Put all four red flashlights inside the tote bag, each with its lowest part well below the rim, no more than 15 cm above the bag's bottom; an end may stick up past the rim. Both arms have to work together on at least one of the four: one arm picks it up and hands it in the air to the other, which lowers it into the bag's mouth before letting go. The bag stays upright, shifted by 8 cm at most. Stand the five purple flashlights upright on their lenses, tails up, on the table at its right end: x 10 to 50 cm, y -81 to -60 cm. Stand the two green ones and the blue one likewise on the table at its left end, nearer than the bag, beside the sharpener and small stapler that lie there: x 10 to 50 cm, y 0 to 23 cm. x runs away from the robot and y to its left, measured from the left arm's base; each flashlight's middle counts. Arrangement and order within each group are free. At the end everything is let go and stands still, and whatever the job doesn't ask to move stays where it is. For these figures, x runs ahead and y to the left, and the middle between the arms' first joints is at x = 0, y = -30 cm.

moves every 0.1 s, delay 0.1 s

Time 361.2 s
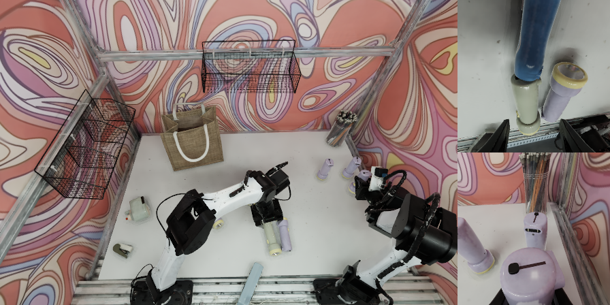C551 R632701377500529596600505498036 L535708328525595482596478515055

R505476504509499495490 L491504490495498505500
R505476504509499495490 L491504490495498505500
R505478504509499495490 L491504490496499505500
R504481504507499496490 L492503492497499504500
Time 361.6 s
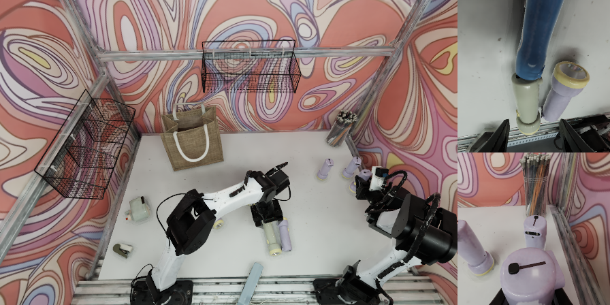C551 R633699377500526597600504499036 L534708327524595481596479517055

R502486503505499497490 L494502495498500503500
R501491503503499498490 L497500498
R502493502
R502495502
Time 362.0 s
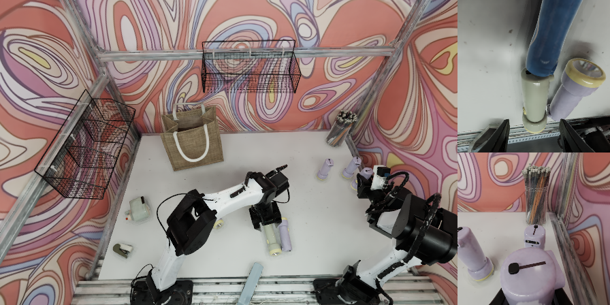C551 R633696377500522598600501500036 L532709325521595479597483518055

R502496501
R501498501 L501499501
L501499501
L501499501
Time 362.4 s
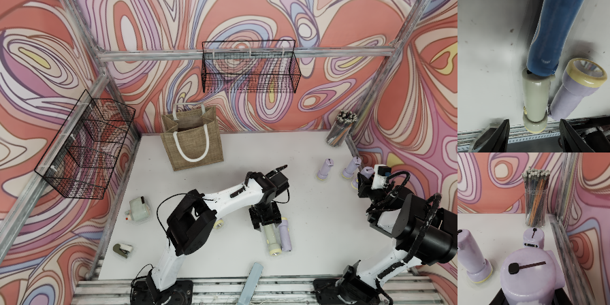C551 R633695378500520598600500500036 L532709325521595479597483518055

hold
L501499501
hold
L501499501
L501499501
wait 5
R500511500 L505512499
R500521500 L508526497500501499500
R500527500 L508535496
R499531499 L506541496
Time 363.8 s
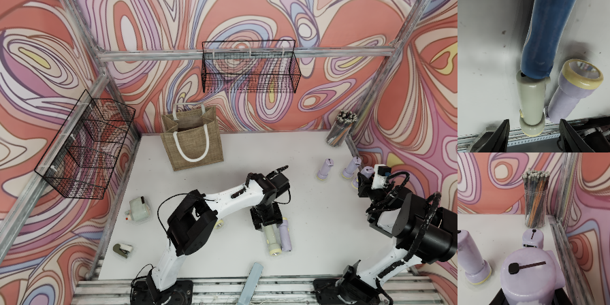C551 R634697378500520598600500500036 L534711325522595480597481516055

R498522498 L505531498
R498514497 L505520500
R498509497 L504510500
R497510496 L501507499
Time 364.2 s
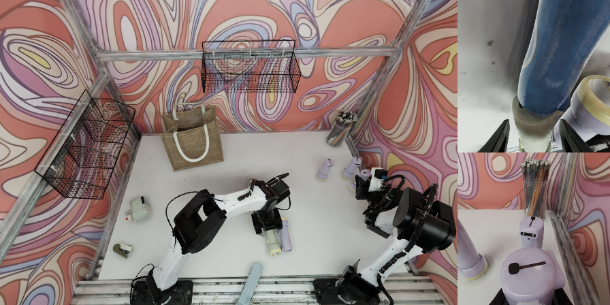C551 R634701379500520598600500500036 L535720325522595479597481515055

R497511495 L499507498
R496513495 L498507497
R496514495497500502490 L497507497
R496514495497500502490 L497507497
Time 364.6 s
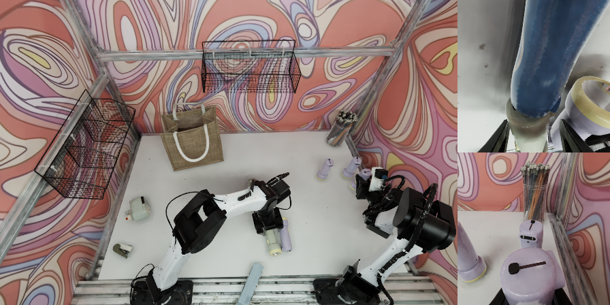C551 R634701379500519598600499500036 L536720325523595480597480515055

R497512496498500502525 L497506497499499502460
R498508498499500501525 L498505498499500501460
R499502499500500500522 L499502499499500500464
L499502499500500500465
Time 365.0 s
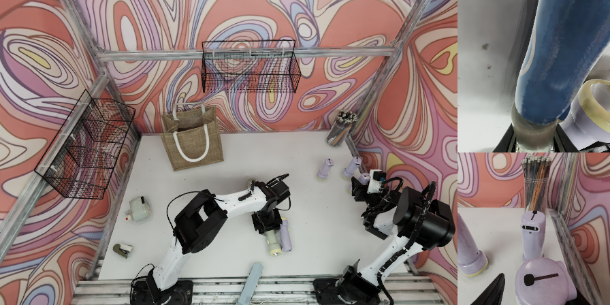C551 R633704378500520598600500500059 L536721324522595479597481516036

R499503499 L499502499500500501465
R500503499 L499502499
R500495491 L495487500501500501490
R499488482 L492473500502500502490
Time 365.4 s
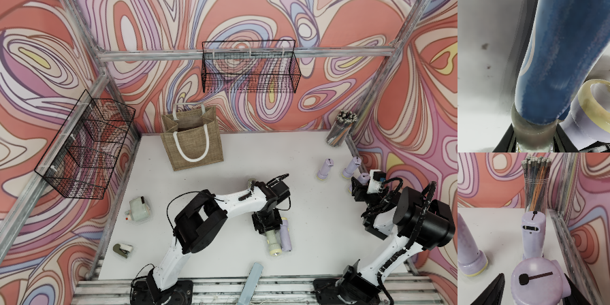C551 R633704378500520598600500500059 L536721324522595479597481516036

R496481476498500500500 L483461504507498504490
R493475476498499499500 L477449507511497505490
R490478478497498500500 L476440512515496504490
R484488477494498501500 L472440515518496504490
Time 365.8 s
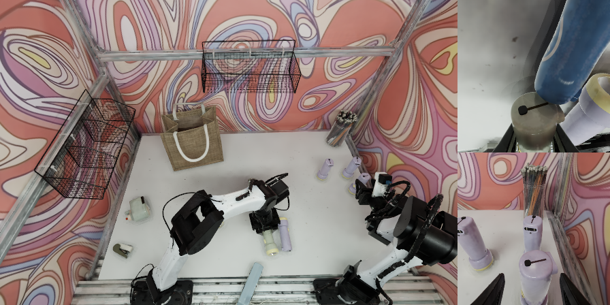C551 R633697371502519598600499498059 L531716325517597483598486517036

R479495477491498502500 L466447516518496506490
R476498477490497502500 L463455516518495507490
R474499479490498502500 L458459517518495508490
R472503480489498503500 L456461519519495508490
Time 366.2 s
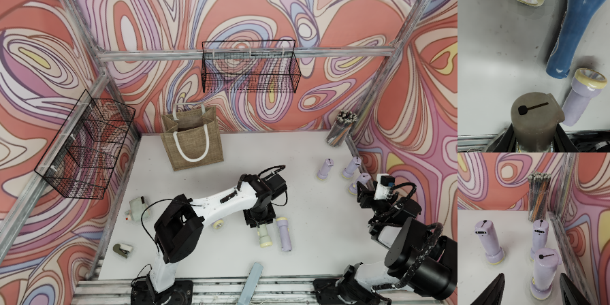C551 R628690364502522598600498498059 L524704328513599498598488518036

R470507481488498503500 L456460521520494508490
R471508481488499503500 L454460524520494508490
R471509480488500503500 L452461526521494508490
R471511480488500503500 L452463525521494508490
